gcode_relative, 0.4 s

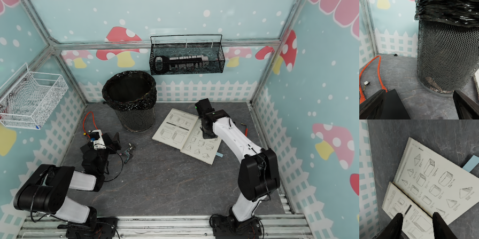R 394 -215 165, 46 -16 -87, -89 -7 -45, 39. L 374 290 143, 100 2 -7, 3 -99 10, 93. Camera -115 -62 882, 63 -1 -78, -1 -100 0

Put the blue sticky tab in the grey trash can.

T1 G91 G1 X-18.8 Y-29.4 Z-34.8 A5.1 B9.0 C-7.4 S36.1
